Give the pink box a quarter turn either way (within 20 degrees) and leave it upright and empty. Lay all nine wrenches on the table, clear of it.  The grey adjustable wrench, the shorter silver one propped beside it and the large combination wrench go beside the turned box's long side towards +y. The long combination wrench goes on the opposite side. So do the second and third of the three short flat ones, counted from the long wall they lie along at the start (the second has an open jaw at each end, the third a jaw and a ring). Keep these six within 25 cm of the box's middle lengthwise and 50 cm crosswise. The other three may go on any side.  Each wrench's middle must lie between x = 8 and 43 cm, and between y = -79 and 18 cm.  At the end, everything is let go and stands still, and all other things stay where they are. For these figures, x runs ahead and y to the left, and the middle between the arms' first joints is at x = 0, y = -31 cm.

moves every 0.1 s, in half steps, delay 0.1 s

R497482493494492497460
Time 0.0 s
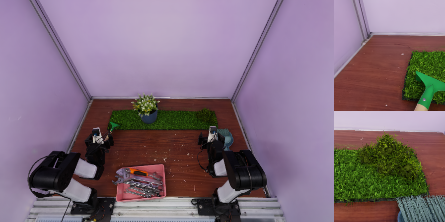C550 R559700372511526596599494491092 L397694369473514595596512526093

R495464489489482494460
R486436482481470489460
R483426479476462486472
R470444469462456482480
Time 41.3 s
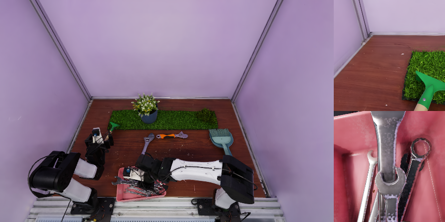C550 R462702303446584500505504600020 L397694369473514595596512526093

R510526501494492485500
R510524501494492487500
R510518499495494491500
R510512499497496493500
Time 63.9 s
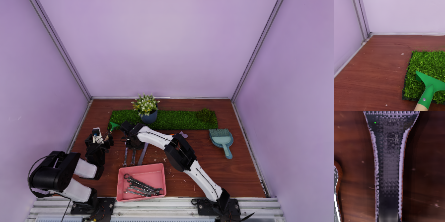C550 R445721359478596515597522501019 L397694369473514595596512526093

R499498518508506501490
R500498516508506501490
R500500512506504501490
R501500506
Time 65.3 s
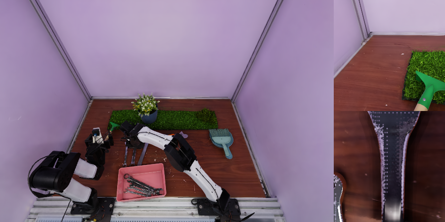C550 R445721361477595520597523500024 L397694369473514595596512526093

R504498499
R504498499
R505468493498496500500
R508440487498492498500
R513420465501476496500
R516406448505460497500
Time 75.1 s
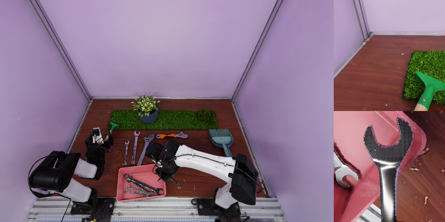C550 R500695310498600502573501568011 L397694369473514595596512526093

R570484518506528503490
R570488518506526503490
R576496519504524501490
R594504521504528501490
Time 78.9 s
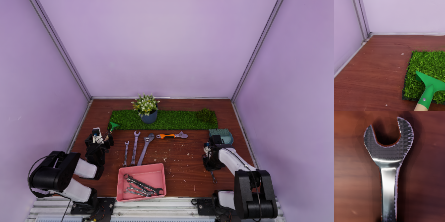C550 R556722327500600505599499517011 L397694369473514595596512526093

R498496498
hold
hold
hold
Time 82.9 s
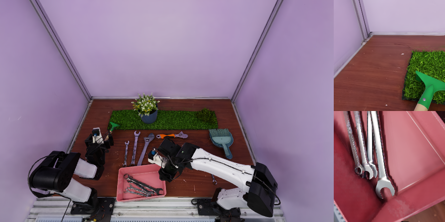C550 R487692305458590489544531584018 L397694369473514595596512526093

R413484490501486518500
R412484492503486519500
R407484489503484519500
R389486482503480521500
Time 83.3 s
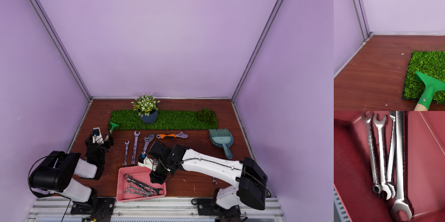C550 R476693302455588485535533588018 L397694369473514595596512526093

R411488487501484518500
R423508489502488516500
R425526489502488516500
R419540486502486516500
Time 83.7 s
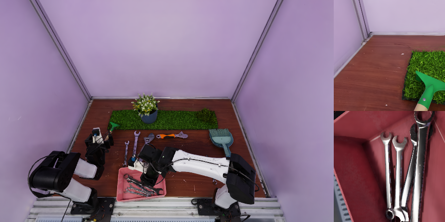C550 R466695300452586482527534590018 L397694369473514595596512526093

R435534489502490512500
R452534493503494510500
R464534495501496510500
R470540496501498506500
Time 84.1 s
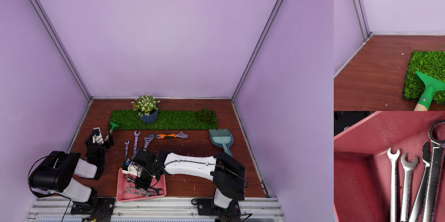C550 R460700299449584481522534591018 L397694369473514595596512526093

R475544494
R477536495
R478528497
R480524499
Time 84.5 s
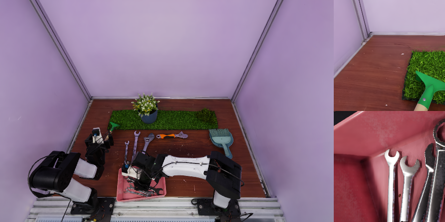C550 R458706298450584480521534591018 L397694369473514595596512526093

R480524497
R482526495
R482528495
R486524498
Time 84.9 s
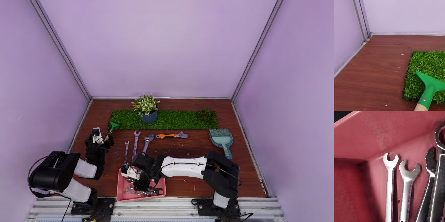C550 R457708298449584480521535592018 L397694369473514595596512526093

R486518498
R488512498
R488512498
R490512499
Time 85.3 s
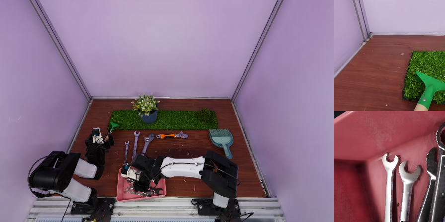C550 R457709298448583480521535592018 L397694369473514595596512526093

R490512499
R492512499
R496506499
hold
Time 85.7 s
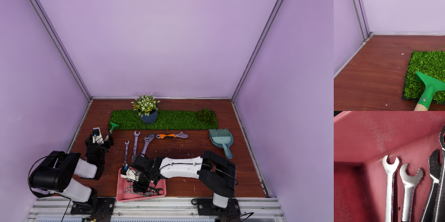C550 R456711297449583480521535591018 L397694369473514595596512526093

hold
hold
hold
hold
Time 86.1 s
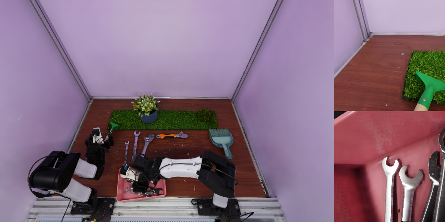C550 R456711298448583480521535591018 L397694369473514595596512526093

hold
R493514495496500497500
R485524492495500493500
R485526492495500493500
R479520493495500495500
R474506496496502499500
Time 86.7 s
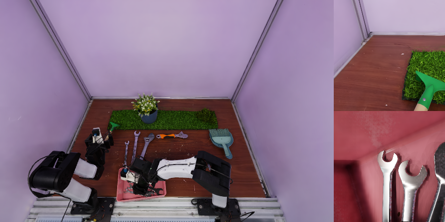C550 R456717296453586478523536591018 L397694369473514595596512526093

R470500498
R474498498498500502500
R476502499
R480506499498500498500
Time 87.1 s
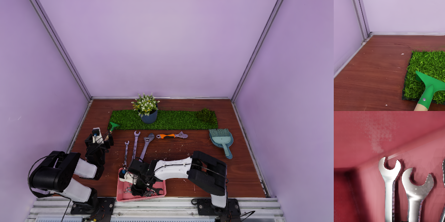C550 R453718295453586477523537590018 L397694369473514595596512526093

R484504502
R482502501
R482502501500498500500
R484504502
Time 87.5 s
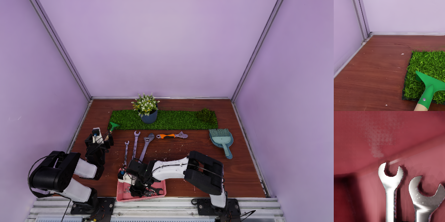C550 R452719294454586477524537590018 L397694369473514595596512526093

R488502502
R494502501
R494504501
R494504501
R494504501
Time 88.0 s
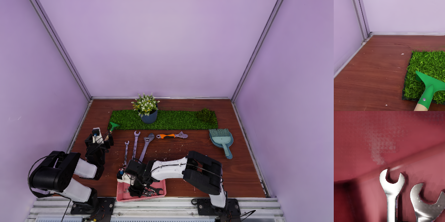C550 R451719295454586477523537590018 L397694369473514595596512526093

R496502501
hold
R504504501
R504504499
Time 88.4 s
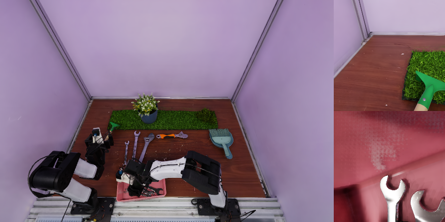C550 R450719295454586477523537590018 L397694369473514595596512526093

R504502499
R504502499
R504502499
R504502499
R504502499
R504502499
R504502499
R504502499
R504502501
R504502501
R504502501
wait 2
R502502500500500498483
R500502500500500498483
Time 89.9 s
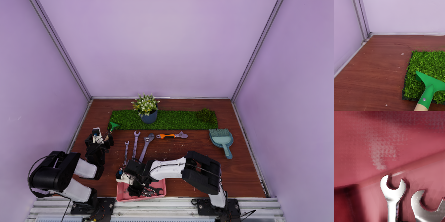C550 R451720295455586476523537590010 L397694369473514595596512526093

R498500500500500500491
R498500500500500500491
R498500500500500500491
hold
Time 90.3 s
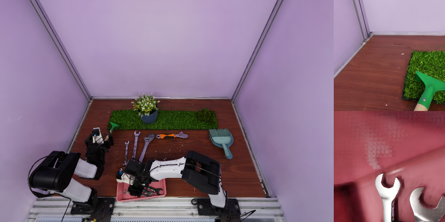C550 R451720295455586476523537590010 L397694369473514595596512526093

hold
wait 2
R500474502
R500448502
R500408502506500501491
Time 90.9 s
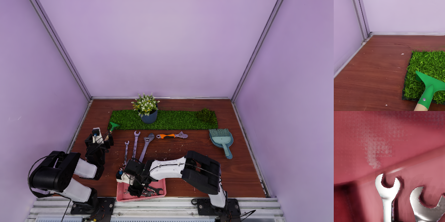C550 R451719295458587476524536590010 L397694369473514595596512526093

R493368503513500506491
R502336516521504509491
R502360516518504513491
R520364529521508509491
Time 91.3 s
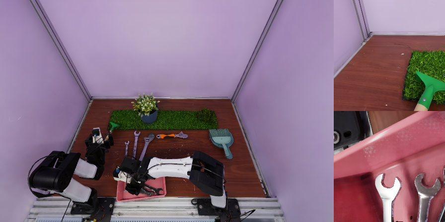C550 R451704296459589482526530592010 L397694369473514595596512526093

R544410543516514504491
R558432559514520502491
R567442568513522506491
R552454558511518508491
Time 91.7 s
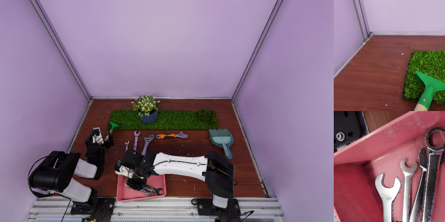C550 R458696301461592490533524591010 L397694369473514595596512526093

R553468556511518506491
R551472556511518508491
R561474565511522508491
R548468557511518510491
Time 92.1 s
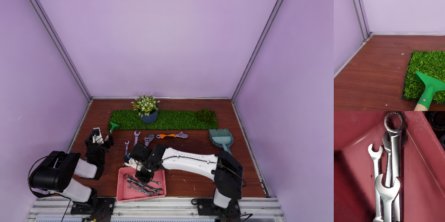C550 R468696309464593496543520588010 L397694369473514595596512526093

R544466557510518512491
R546468557511518510491
R559474567511520510491
R547472555511516510491
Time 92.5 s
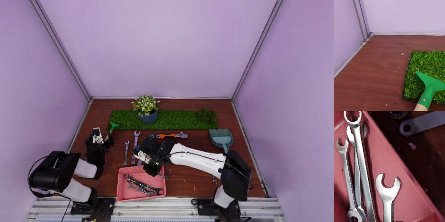C550 R476696318466594502552517584010 L397694369473514595596512526093

R547472553513516510491
R549472555513516508491
R559474565515520508491
R547472555513516510491
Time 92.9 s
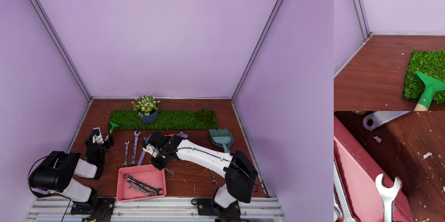C550 R485696326468594508560514579010 L397694369473514595596512526093

R549476553513514508491
R549478555513514508491
R561482565515518508491
R547480551515514508491
